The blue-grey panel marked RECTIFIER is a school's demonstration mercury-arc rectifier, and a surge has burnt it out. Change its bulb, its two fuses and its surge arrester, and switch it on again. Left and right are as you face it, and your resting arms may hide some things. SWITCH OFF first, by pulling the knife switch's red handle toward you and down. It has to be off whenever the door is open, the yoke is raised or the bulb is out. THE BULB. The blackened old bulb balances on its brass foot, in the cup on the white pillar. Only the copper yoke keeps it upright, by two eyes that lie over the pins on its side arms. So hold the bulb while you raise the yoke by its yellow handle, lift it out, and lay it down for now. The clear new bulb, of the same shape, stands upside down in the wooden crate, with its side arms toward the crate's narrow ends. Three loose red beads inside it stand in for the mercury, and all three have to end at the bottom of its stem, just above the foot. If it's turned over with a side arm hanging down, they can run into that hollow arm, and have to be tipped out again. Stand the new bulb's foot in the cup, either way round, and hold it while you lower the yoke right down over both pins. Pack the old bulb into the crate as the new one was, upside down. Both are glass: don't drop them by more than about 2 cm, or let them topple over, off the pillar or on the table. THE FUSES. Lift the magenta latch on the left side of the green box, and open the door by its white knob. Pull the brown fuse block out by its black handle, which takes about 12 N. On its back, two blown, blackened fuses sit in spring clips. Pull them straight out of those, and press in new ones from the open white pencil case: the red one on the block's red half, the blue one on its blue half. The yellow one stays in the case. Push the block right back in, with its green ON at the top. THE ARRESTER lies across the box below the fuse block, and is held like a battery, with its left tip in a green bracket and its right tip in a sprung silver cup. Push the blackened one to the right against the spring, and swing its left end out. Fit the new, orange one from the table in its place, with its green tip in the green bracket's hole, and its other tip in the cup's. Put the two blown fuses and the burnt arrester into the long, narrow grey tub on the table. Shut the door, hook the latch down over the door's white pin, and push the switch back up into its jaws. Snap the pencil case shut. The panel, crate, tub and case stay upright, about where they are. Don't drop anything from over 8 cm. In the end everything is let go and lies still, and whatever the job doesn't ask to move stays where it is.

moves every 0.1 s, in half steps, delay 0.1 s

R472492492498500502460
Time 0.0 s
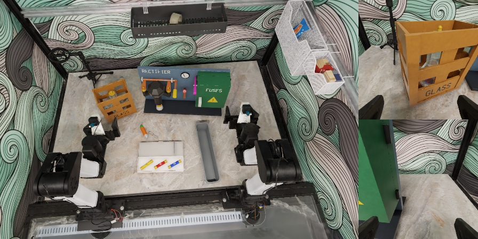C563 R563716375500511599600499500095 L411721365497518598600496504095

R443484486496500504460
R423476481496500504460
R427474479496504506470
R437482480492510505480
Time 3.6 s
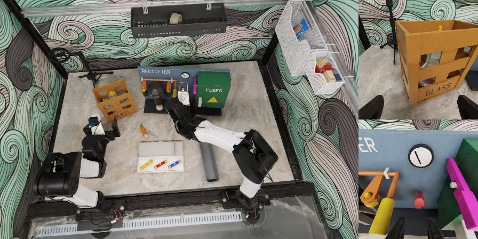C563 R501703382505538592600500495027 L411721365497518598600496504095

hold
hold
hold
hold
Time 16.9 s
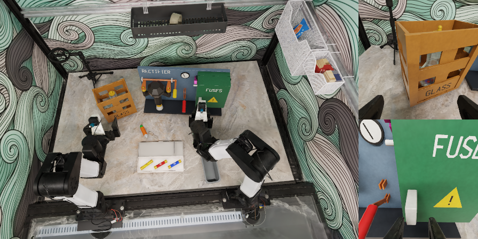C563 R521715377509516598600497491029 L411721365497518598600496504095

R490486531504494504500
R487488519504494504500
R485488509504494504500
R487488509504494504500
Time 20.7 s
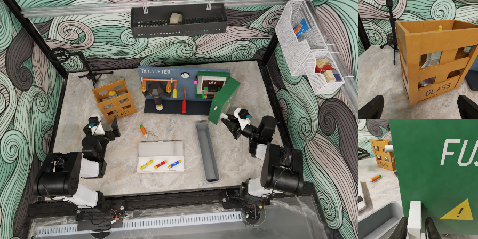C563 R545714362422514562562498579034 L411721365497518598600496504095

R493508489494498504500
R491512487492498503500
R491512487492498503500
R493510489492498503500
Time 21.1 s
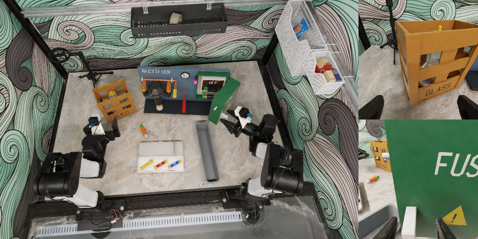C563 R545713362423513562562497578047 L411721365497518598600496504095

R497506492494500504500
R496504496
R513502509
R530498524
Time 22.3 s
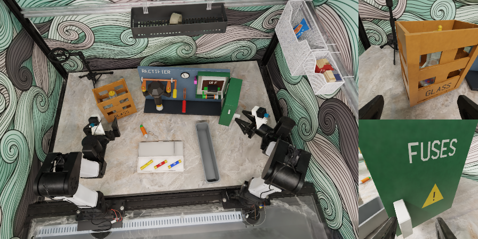C563 R564713363429513570571505571047 L411721365497518598600496504095

R575498545505526490500
R557496540505522490500
R553496540505522490500
R548496539505520490500
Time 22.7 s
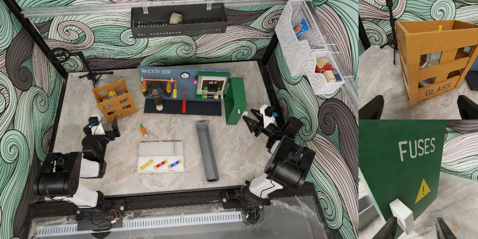C563 R572714366435512575576505565047 L411721365497518598600496504095

R549496541505520490500
R547496541505520490500
R543496541503520490500
R542496539503518490500
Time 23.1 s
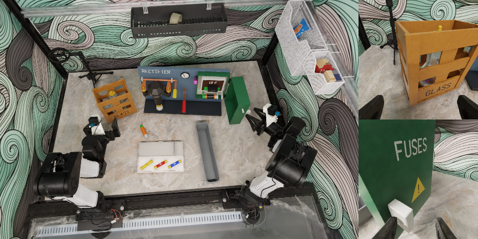C563 R576714367438513578579505562047 L411721365497518598600496504095

R540496539503516490500
R536496536505514492500
R526496532505512492500
R518496525504508494500
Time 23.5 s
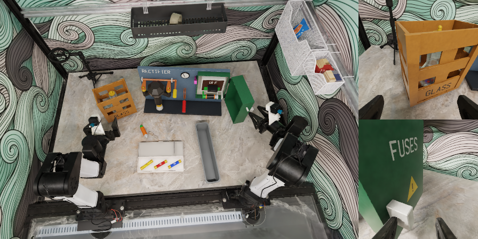C563 R580714370443514581582503557047 L411721365497518598600496504095

R513496521502506494500
R511496519502504494500
R509496519502504494500
R507496518502502494500
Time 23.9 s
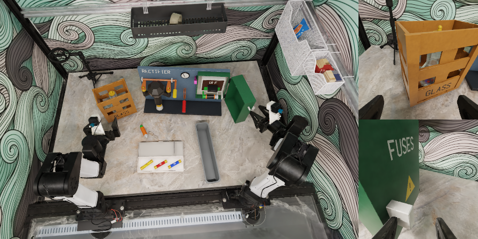C563 R581714371445514582583503555047 L411721365497518598600496504095

R505498514
R499500508
R496502502
R492502499
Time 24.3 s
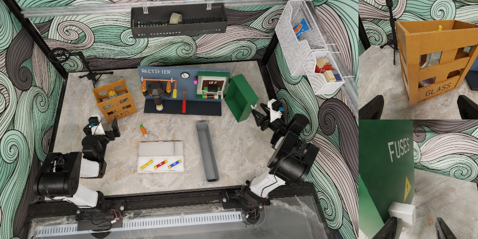C563 R583713373447515584585501553047 L411721365497518598600496504095

R492502499
R494502500
R494502500
R496502500
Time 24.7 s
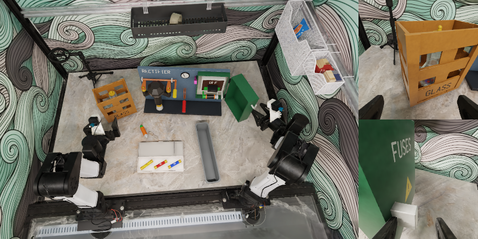C563 R582713373447515583584500554047 L411721365497518598600496504095

R496502498
R496502498
R496502498
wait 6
R505498482500506502500 L514490477497506514460
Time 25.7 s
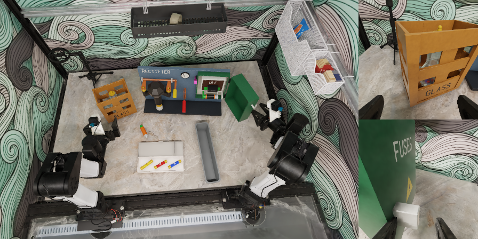C563 R582713373447515583584500554047 L411721365497518598600496504095

R510494467498512500500 L527480452492510530460
R513490455496518502500 L544472439491514542460
R521480449494524500500 L550476441489514549477
R525480452488530501500 L557504454484510553487
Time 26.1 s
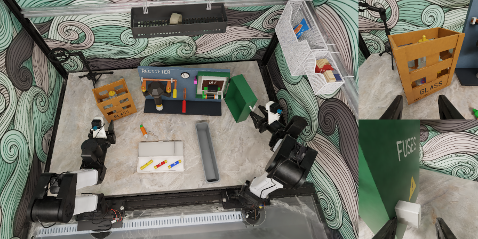C563 R580712370448516584585501553047 L417713358501514599600508497041

R525486454482532503500 L561524462480504555500
R525494458480534505500 L564530478484500553500
R527504458476534504500 L561520492493496552500
R526514464478530507500 L540504505499492542500
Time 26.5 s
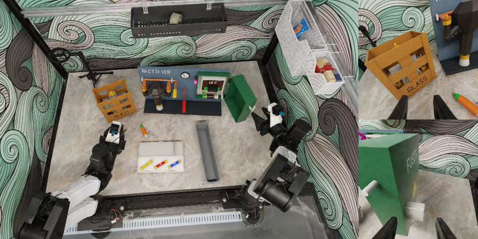C563 R581706364457519588590501544047 L432713353508519598594531487034

R526520474482524507500 L543484517509490539500
R525524484486518505500 L552462526520492533500
R523522487490516503500 L560458528522494532500
R523514487494514502500 L564452528524494530500
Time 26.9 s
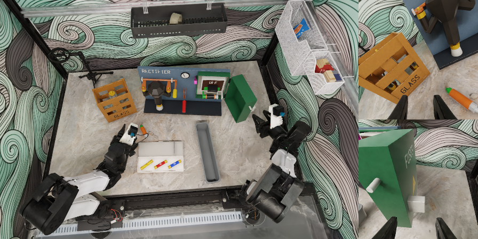C563 R581707361462525589592506538047 L442716353506522597584551484034

R523510489498512500500 L564446528526494530500
R517506491500510500500 L564450526524496528500
R508500497 L565454524522496528500
R504494500 L569458525522496530500
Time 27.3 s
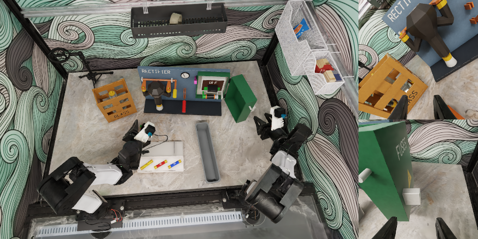C563 R583709360466527590594508533047 L455713357506514599574566486034

R504490502 L569462523520498527500
R504492502 L571464523518498527500
R502494502 L573466523516498529500
R502496500 L577466525514498529500
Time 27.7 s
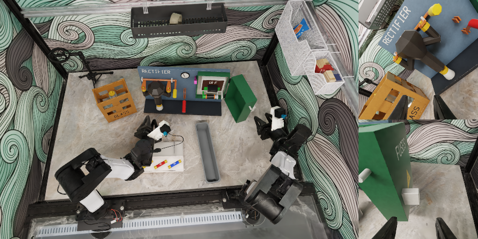C563 R584709360467526591594507532047 L467710360506507600563577490034

L580472525512498529500
L578476525510496529500
L580480525508496531500
L557488518504496524500
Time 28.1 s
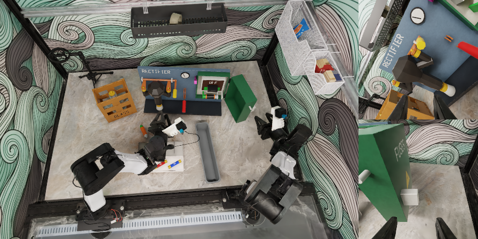C563 R584709360467526591595507532047 L481706364507501600552585495034

L557492518502496526500
L563498520500496528500
L580498525498498530500
L565502520498498528500
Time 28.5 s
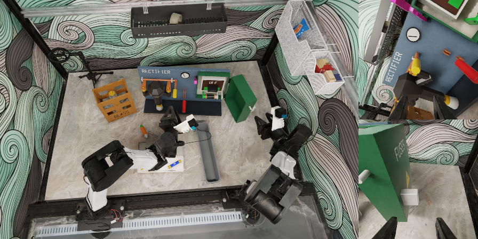C563 R584709360467526591595507532047 L492703368507499600543590498034

L565504518498498528500
L569504521498496532500
L582502526498496532500
L567504518496498528500
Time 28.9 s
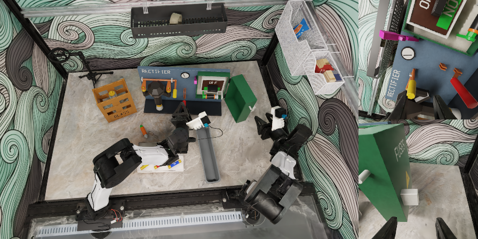C563 R584709360467526591595507532047 L503701371507498600533594499034

L565506518496498530500
L569508521496498532500
L580506525498498534500
L569510519498498530500
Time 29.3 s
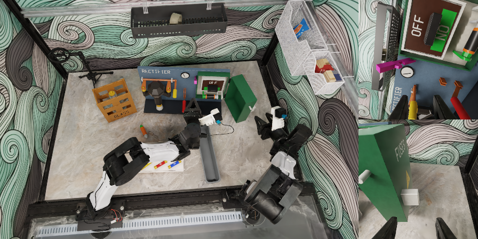C563 R584708360467526591594507532047 L515699375507498600523597500034

L557512514496498528500
L549512513496498526500
L545510513497498522500
L541510511497498520500
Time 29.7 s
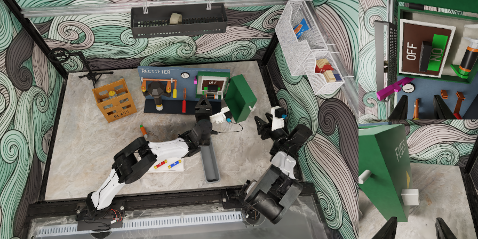C563 R584708360467526591594507532047 L524698378508498600512599501034

L534514506497498518500
L530514506497498516500
L526514506497498514500
L524512506497498512500
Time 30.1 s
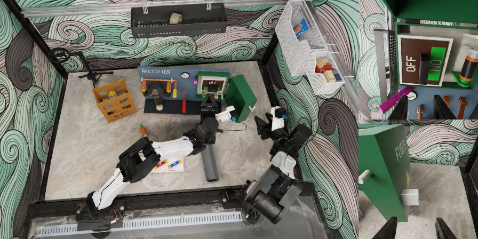C563 R584708360467526591594507532047 L529698379507499600506600501034

L524512504497498512500
L524512504497498512500
L520512501497500510500
L514514501497500508500
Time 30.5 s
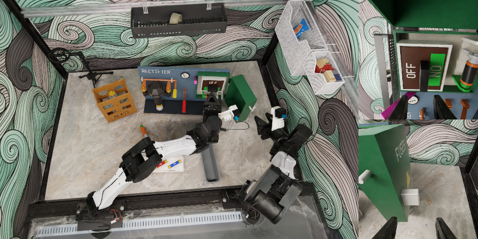C563 R584708360467526591594507532047 L531697380507499600503600501034

L510514499
L510512501
L510510501
L508510499
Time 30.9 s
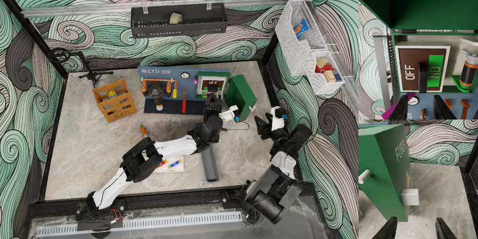C563 R584708360467526591594507532047 L532698380507500600501600500034

L506510498
L504508498
hold
hold
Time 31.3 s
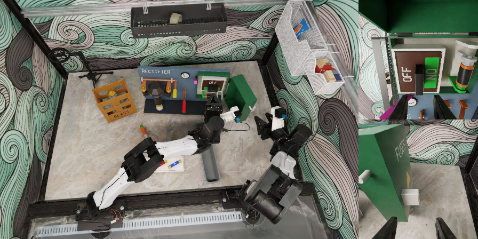C563 R584709360467526591594507532047 L533699380507501600499600499034

hold
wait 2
L499496518
L498496536
L498498534
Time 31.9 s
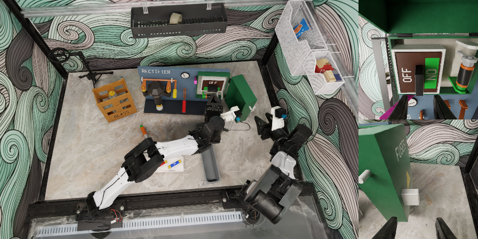C563 R584709360467526591594507532047 L534699380507500600500600500034

L493504538500498502500
L493508540
L498508534
L498506532
